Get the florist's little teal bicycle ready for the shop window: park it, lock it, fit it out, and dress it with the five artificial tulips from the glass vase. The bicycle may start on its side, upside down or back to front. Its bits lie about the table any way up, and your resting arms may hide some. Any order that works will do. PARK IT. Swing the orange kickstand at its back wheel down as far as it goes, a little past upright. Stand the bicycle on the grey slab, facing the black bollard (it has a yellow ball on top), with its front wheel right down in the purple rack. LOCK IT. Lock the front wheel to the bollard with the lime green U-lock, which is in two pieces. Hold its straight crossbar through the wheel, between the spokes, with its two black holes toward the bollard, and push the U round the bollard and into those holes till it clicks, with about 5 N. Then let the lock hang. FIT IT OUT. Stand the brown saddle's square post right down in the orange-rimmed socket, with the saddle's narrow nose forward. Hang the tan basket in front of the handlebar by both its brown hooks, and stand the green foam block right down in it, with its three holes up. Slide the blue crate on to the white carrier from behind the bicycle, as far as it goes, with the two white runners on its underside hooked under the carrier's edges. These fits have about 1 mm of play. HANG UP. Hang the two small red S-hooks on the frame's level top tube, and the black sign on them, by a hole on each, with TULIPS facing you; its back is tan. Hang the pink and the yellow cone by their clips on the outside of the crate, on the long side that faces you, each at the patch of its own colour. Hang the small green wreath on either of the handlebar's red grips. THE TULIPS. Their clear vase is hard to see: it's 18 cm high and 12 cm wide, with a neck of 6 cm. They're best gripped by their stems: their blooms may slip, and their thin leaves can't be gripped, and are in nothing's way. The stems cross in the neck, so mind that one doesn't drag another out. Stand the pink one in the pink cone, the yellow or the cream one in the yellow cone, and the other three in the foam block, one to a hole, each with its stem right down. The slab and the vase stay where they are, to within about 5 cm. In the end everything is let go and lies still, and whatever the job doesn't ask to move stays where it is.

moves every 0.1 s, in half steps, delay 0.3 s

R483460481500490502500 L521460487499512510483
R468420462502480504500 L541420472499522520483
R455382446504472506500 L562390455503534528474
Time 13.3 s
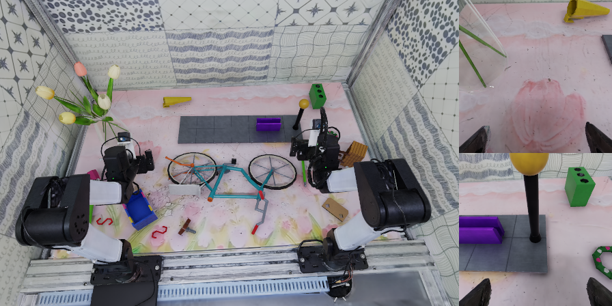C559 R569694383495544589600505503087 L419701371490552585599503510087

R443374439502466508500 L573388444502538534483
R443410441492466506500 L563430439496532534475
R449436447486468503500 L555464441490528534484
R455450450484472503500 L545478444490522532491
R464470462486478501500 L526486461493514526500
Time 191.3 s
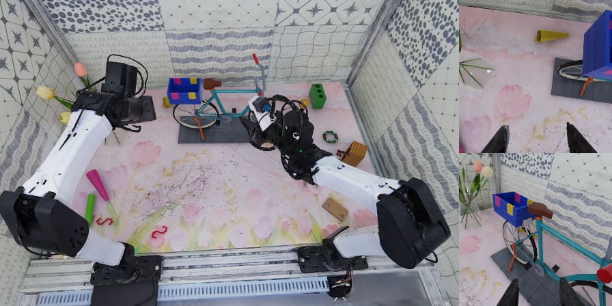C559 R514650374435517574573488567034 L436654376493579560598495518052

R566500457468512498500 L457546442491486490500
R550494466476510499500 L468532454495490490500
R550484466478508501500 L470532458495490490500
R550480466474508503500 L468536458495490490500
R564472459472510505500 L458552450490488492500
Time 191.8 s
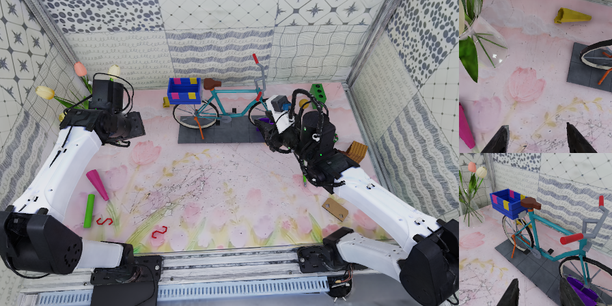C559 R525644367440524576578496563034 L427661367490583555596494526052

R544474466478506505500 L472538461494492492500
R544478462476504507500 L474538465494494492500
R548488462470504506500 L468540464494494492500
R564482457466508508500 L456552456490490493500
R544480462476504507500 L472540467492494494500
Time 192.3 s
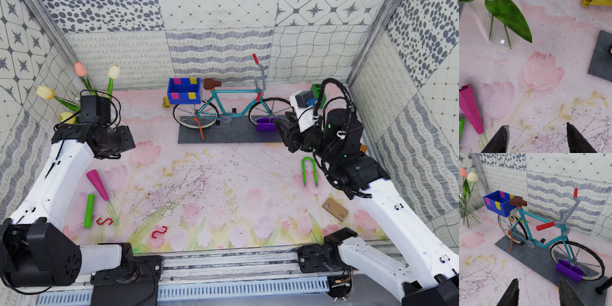C559 R536638361445529578582505557034 L419669359489586549594493535052

R516490469484498505500 L472540469492496494500
R495510480486494501500 L465544470492494494500
R493514490488496499500 L454556462488490493500
R494506494494496500500 L448562461484490493500
R496500498 L448564465484490493500
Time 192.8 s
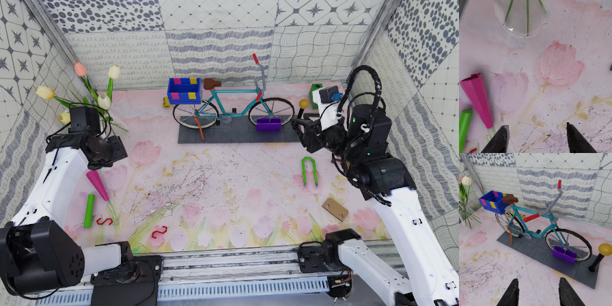C559 R546633356448536578585515550034 L411677354487589543591493542052

R496496498 L449564469482490493500
R498494500 L469552476486494493500
R500492500 L475540483488496495500
R500496500 L477532485488496495500
L475532483486494495500
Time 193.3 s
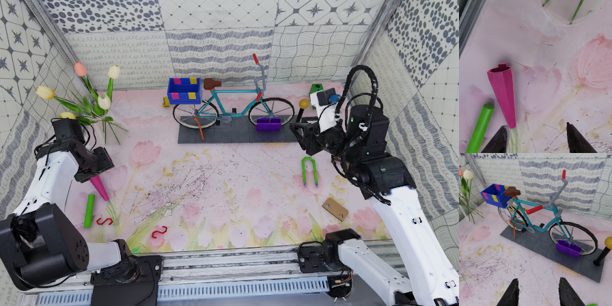C559 R545635355447539575584517551034 L398686348484593534585496552052

L477528485488494495500
L481518489492496496500
L482510493494496496500
L484508495494496498500
L486508495494496498500
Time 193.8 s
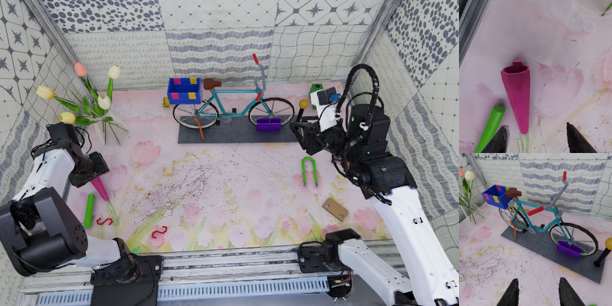C559 R545635355446539575584517551034 L393692346484595526583499555052

L486510493494496498500
L484510491494496498500
L488506491494496498500
L494504494
L498502494
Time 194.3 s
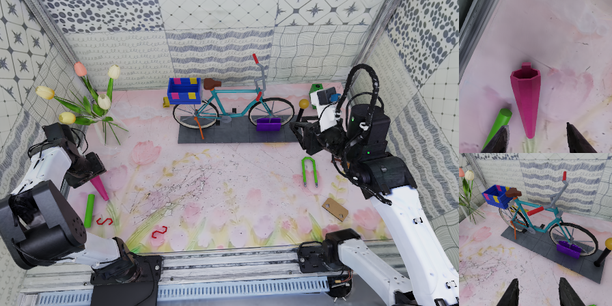C559 R545635355446539575584517551034 L389694346484596524582499557052

L498504492
L500504492
L500504492
L500504492
L500502492
L500502494
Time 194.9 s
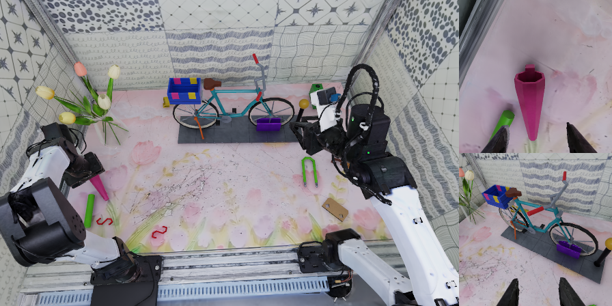C559 R545635355446539575584517551034 L388694346484596523582500558052

L500500496
hold
hold
hold
L494516504502500502500
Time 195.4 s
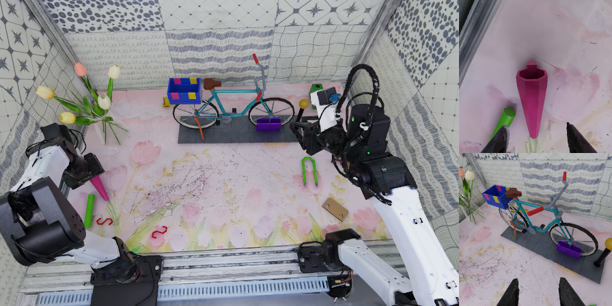C559 R545635355446539575584517552034 L388694345485597521581500558052

L486534505504500504500
L486544507
L488550505
L492544508
L493536510
L496528506
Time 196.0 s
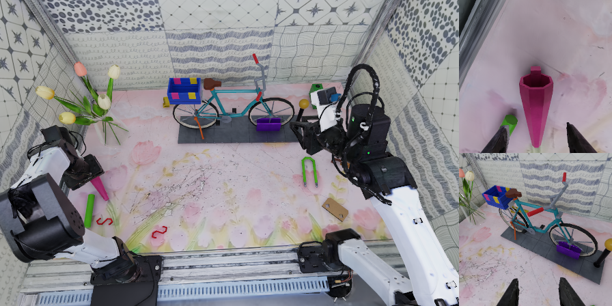C559 R545634355446538575584517552034 L387698345484596521581500559052

L498526504
L500526502
L500528500
L502526498
L502524498
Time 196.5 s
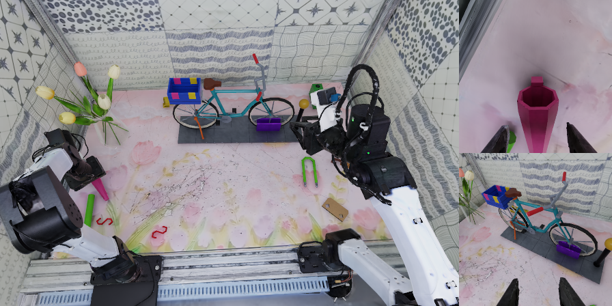C559 R545635355446539575584517551034 L385703347483596523581500559052

L502522498
L502520496
L504518494
L504514492
L504514492
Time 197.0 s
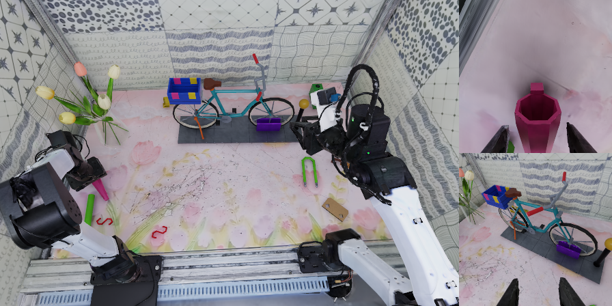C559 R545635355446539575584517551034 L384705348483596523581500559052

L506514492
L506512492
L506510492
L502506498
hold
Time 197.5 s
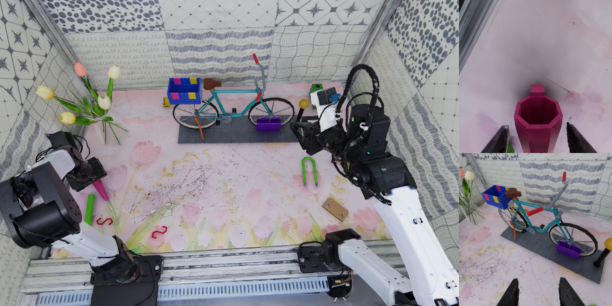C559 R545635355446539575584517551034 L385706348483596523581500559052

hold
hold
hold
L502500498500498500460
L502500498500498500460
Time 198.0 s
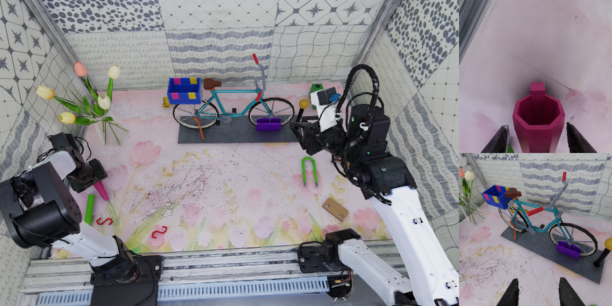C559 R545635355446539575584517551034 L385707347483596523581501558052

L502500500500500500466
L502500498500500500467
L502500498500500500467
L502500498500500500467
hold
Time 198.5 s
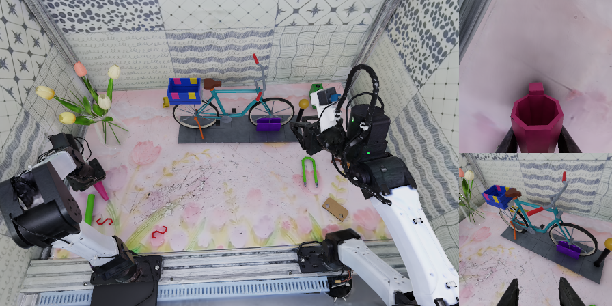C559 R545635355446539575584517551034 L385707347483596523581501558033

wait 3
L500482498
L500466498
L500448498
L498432502
L493434512
L491448516506500502490
L493468510
L493474510
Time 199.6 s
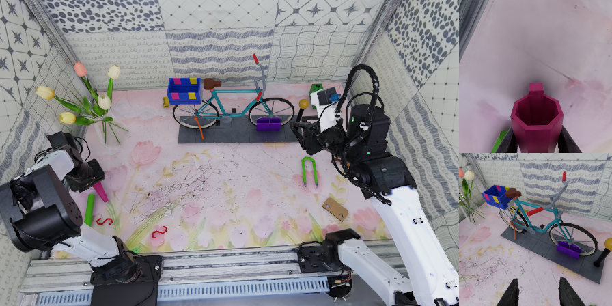C559 R545635355446539575584517551034 L386704346484597521581501558033

L493474514506500502490
L491474516506498504490
L491476516508498504490
L493482512506500502490
L496488506
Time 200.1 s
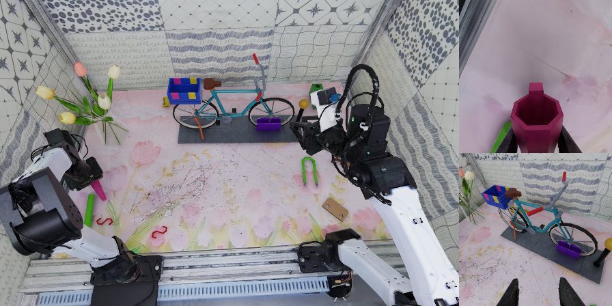C559 R545635355446539575584517551034 L386701345485597520581501558033

L498494504
hold
hold
hold
L525486513512504505490
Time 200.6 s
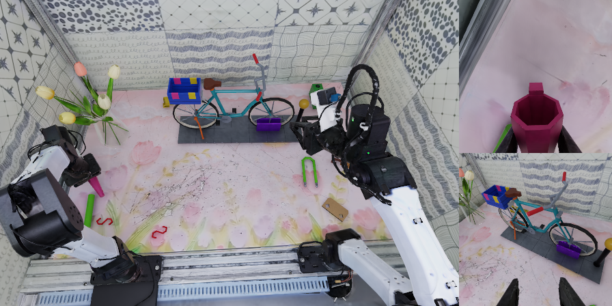C559 R545635355446539575584517551034 L385699347483596523581501558033

L549472527524510507490
L553472529528510509490
L560472533530512510490
L560476537532510510490
L554482535528508507490
L554474539532508510490
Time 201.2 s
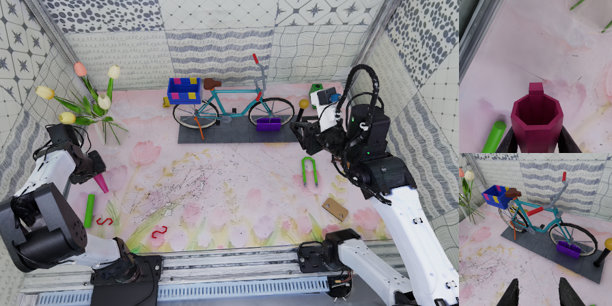C559 R545635355446539575584517551034 L391693350481592534584498554033

L552470543535506512490
L548476537531506512490
L550470539533506512490
L550466543535506514490
L546470538533506512490
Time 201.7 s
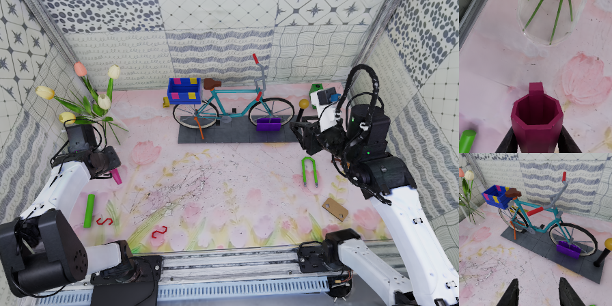C559 R545635355446539575584517551034 L404687356480583552589493545033

L548466542535506512490
L550460545539504512490
L546464540535504512490
L550460543537506512490
L548454544541504512490
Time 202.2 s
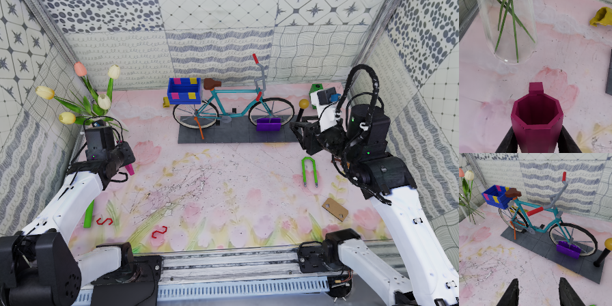C559 R545635355446539575584517551034 L416681362481571568593491536033

L544460540537504512490
L550456541539506512490
L550452543541506512490
L548460538537506512490
L550462541537506512490
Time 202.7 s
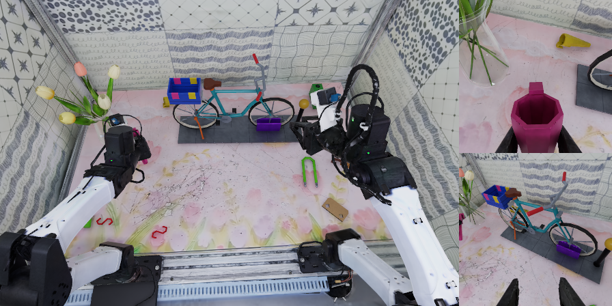C559 R545635355446539575584517551034 L428675368483555582596491526033

L554460543539506514490
L550464537535506514490
L554460537539508514490
L554454537541508514490
L550460533537508512490
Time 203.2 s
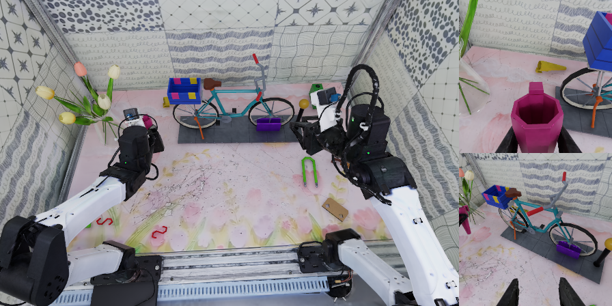C559 R545635355446539575584517551034 L439668375487535593598492517033

L552456533537508512490
L549452531540508510490
L551452529538508508490
L541454524532506506490
L533452524530504504490
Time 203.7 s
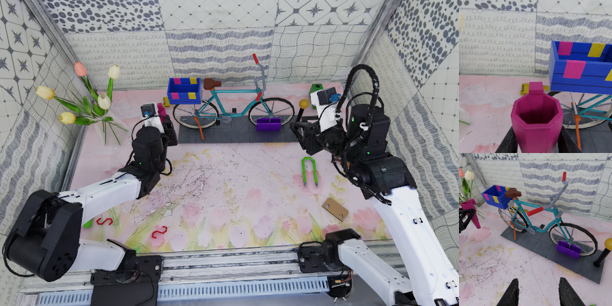C559 R545635355446539575584517551034 L450663381492517598600497508033

L527454523528502503490
L525466523524502503490
L523476519518504503490
L519480515514504503490
L515482515512502501490
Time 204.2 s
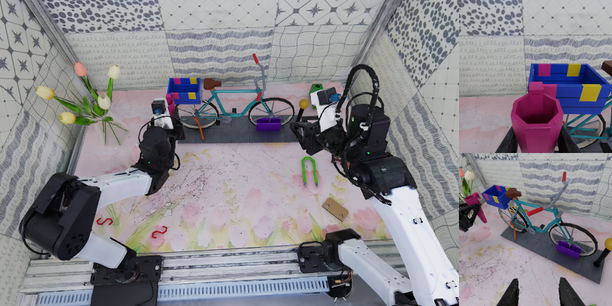C559 R545635355446539575584517551034 L456658385496503600600500504033

L513488519510502501490
L511494521508502500490
L509498520506502500490
L509498514
L509498510506504500490
